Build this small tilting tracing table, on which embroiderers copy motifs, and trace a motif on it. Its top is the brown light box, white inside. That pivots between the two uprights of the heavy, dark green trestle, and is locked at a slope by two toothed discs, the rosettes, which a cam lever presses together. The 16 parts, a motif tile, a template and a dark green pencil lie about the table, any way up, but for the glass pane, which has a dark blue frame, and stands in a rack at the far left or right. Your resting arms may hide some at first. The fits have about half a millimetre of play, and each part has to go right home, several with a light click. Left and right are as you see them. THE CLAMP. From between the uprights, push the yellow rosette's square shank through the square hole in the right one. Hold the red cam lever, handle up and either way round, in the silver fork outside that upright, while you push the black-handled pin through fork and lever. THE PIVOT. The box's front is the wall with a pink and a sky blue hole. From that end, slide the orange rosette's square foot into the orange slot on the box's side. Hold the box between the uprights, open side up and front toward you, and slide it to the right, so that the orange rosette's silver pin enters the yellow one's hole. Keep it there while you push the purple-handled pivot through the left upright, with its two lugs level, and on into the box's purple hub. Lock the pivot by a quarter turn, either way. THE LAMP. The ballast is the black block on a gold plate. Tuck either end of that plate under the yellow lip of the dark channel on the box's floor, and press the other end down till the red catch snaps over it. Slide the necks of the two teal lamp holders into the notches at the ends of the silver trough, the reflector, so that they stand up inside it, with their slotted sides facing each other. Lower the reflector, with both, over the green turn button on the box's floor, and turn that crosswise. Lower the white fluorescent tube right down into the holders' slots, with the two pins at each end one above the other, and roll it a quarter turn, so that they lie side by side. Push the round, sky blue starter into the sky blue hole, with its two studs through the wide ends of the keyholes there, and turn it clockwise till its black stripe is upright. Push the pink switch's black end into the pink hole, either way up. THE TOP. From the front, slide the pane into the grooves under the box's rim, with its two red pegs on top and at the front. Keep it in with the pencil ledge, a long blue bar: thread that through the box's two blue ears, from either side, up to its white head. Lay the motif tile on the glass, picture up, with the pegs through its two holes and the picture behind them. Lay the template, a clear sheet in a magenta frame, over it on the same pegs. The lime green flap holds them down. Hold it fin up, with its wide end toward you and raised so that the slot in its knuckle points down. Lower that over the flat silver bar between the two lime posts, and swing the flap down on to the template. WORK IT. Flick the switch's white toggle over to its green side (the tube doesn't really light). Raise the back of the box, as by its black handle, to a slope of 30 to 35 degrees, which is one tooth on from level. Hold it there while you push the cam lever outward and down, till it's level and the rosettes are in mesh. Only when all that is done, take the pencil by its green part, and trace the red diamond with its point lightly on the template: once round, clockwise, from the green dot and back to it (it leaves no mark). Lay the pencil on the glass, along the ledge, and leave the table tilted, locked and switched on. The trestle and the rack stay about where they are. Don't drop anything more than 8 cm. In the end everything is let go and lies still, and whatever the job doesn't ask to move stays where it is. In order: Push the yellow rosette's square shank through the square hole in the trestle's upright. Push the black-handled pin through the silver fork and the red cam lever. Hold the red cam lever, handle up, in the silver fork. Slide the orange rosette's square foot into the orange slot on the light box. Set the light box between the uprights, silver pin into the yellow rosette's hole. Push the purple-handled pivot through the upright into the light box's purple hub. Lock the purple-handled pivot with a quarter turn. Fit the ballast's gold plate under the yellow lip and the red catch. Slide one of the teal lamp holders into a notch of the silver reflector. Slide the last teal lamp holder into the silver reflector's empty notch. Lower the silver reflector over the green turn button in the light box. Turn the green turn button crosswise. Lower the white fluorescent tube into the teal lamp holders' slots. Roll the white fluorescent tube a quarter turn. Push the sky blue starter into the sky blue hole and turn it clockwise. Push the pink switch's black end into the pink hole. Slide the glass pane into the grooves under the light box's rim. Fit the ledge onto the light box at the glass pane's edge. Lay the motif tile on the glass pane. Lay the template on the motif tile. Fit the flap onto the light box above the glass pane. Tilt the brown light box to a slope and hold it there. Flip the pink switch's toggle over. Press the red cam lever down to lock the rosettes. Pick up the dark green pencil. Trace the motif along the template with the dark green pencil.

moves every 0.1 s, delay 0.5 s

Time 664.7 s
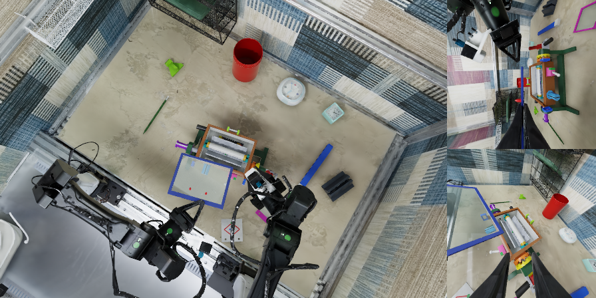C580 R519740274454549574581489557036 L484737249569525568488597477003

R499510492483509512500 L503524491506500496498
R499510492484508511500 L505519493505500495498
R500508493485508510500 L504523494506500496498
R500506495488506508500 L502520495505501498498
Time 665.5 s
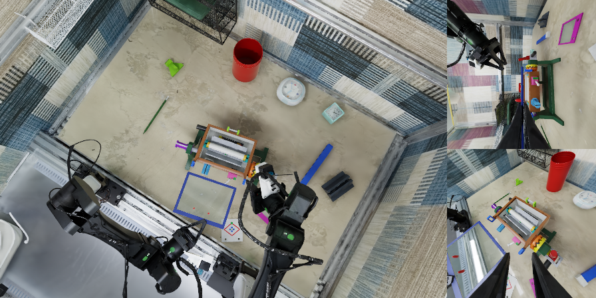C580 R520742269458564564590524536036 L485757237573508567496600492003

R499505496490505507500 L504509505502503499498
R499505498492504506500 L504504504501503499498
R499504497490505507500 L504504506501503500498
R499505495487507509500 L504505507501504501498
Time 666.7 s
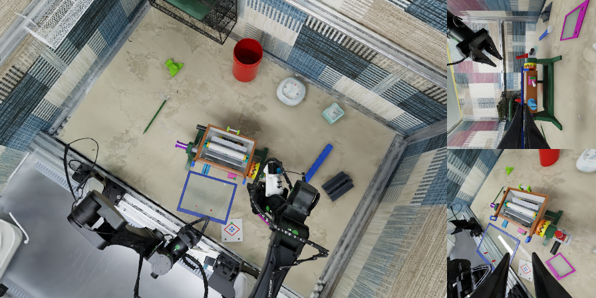C580 R520741265459573554590542512036 L487761240571502571501600496003

R498503501 L505504497501505501498
R498501500 L503503497501504501498
L502501498
hold
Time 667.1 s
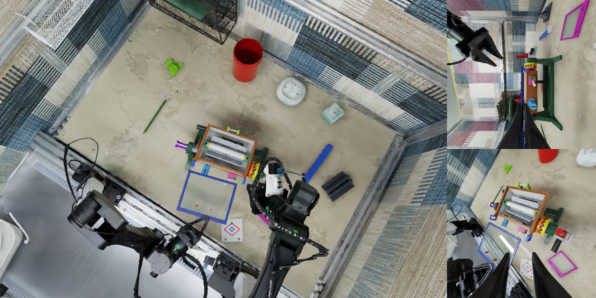C580 R520742265459574553590543510036 L486762240571502570501600497003

hold
hold
hold
hold
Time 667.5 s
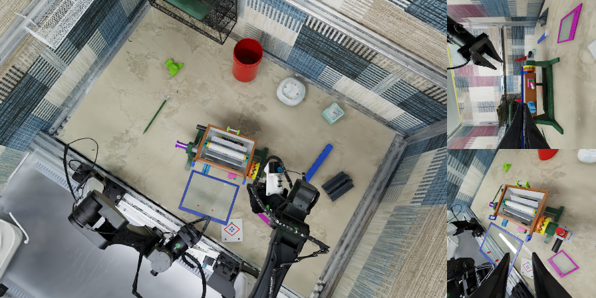C580 R520743265458574552589544509036 L487763240574502567500600498003

hold
hold
hold
L500501502
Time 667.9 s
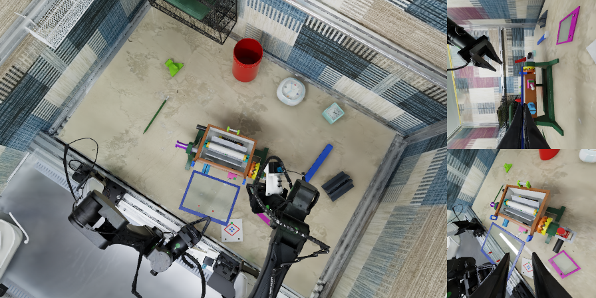C580 R520743265457574552589545509036 L488763239575502566499600498003

L501501504499499500498
L502501505
L502501506
L502500506
L503499505
L504498506
L505498507
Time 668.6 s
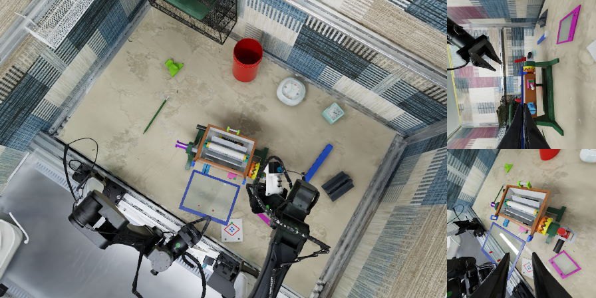C580 R520742265457574552589545509036 L488763240574502567499600498003

L505497508
L504496508
L503495505498502498498
L503494504498502497498
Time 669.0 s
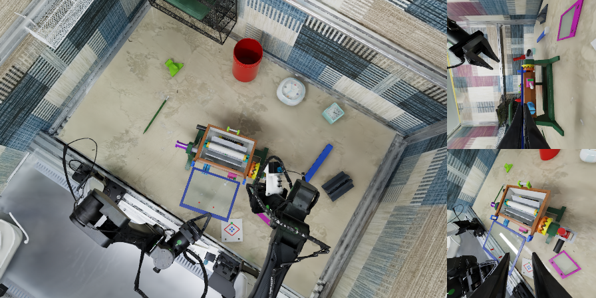C580 R520742265457574552589545509036 L488764243573502568499600498003

L503493505498502497498
L503492504498501497498
L503493505498501497498
L503493505498500498498
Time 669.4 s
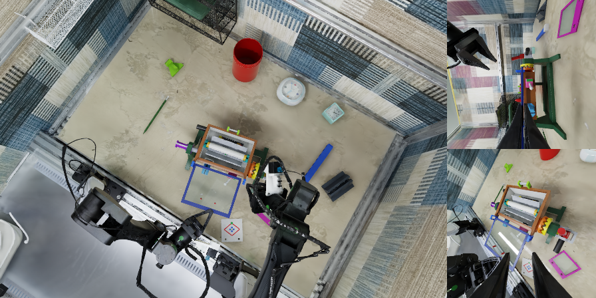C580 R520742265457574552589545509036 L489765246573503568497600499003

L502493503
L502493503
L502493503
L502493503
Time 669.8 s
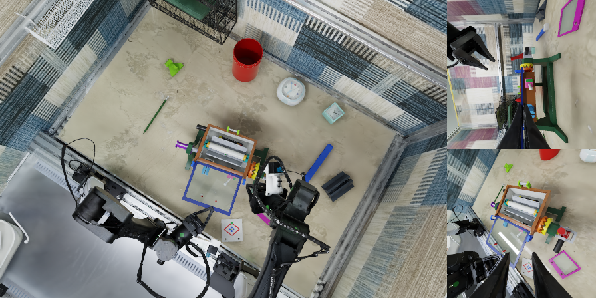C580 R520742265457574552589545509036 L490766247574503567498600499003

L501493503
L501493503
L501493503
L501494503
L501495502
L501495502
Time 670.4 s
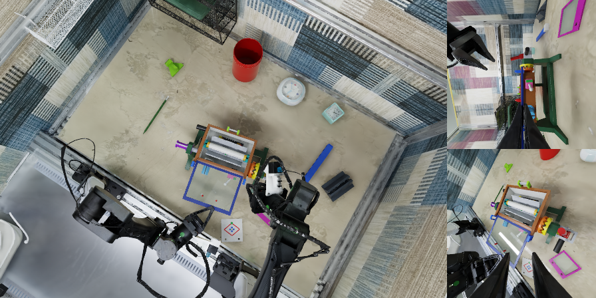C580 R519743265457574552589545509036 L490766248574503567498600499003

L500496502
L500497500
L498500494
L498500494
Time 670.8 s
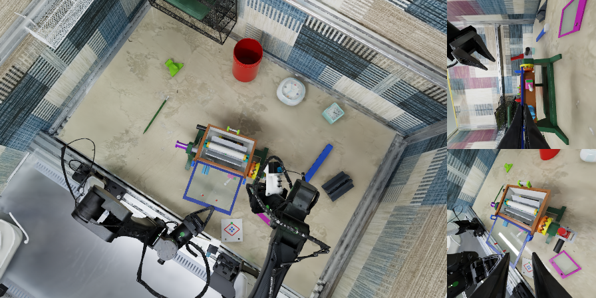C580 R519743265457574552589545509036 L490765248575503567498600498003

L498500495
L498500497
L499500497
L499501498
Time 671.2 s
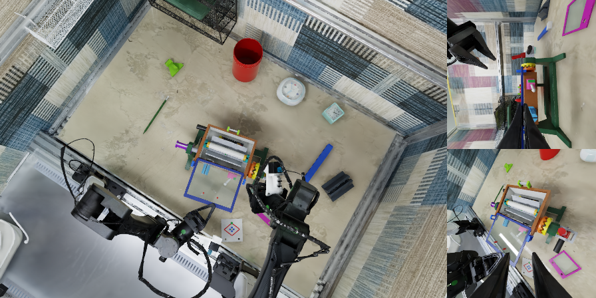C580 R519743265457574552589545509036 L491764250574503567499600497003

hold
hold
hold
hold
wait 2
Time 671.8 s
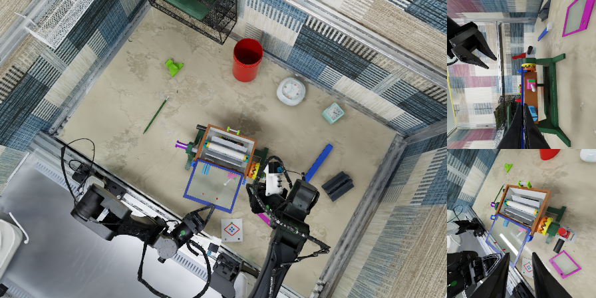C580 R519743265457574552589545509036 L491764249574503567499600497003

L500503500
L500504500
L500505500
L500507499
L500507499501501500498
L500507499
L501506501
L502506503
L502506504
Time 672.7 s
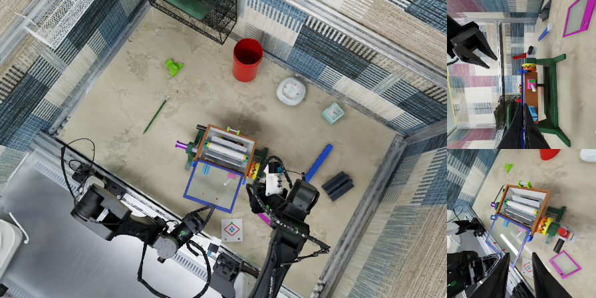C580 R519743265457574552589545509036 L491764249574502567500600497003

L502507505
L503508505502502502498
L503508507502502502498
L503508508502501502498
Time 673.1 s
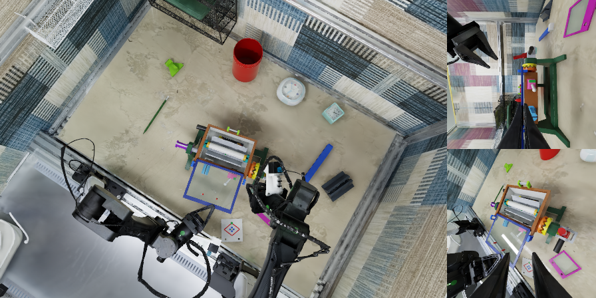C580 R519743265457574552589545509036 L491764249574501567501600496003

L503509508502501503498
L503510509502501503498
L503511510503501503498
L503511510503501503498
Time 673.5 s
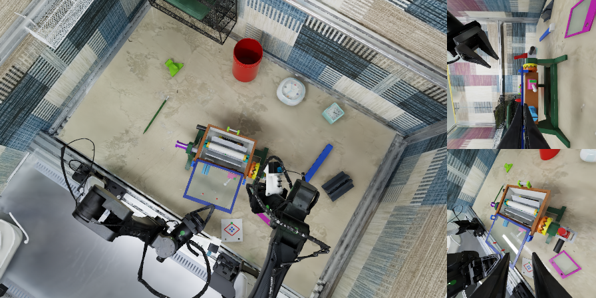C580 R519743265457574552589545509036 L491763249574501567502600496003

L503510509502501503498
L503510509502501503498
L503510509502501503498
L503509509502501502498
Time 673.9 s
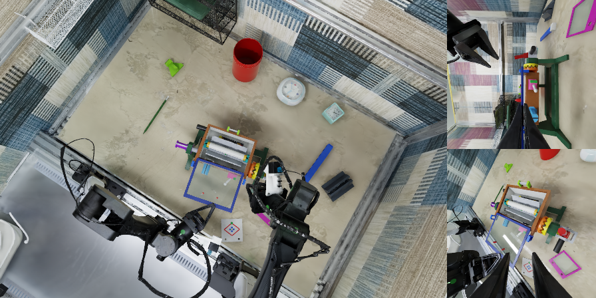C580 R519743265457574552589545509036 L491763250574501567503600496003

L503508508
L503508507
L503508506
L502508505
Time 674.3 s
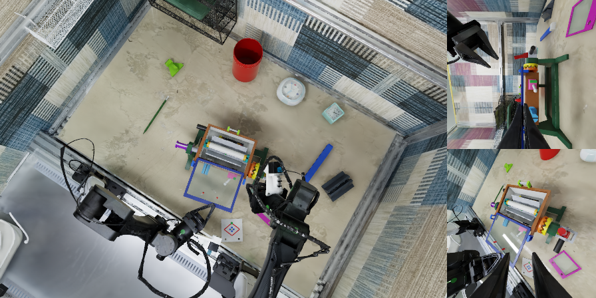C580 R519743265457574552589545509036 L491763250574501567502600497003

L501508504
L501507504
L500507504
L499507504
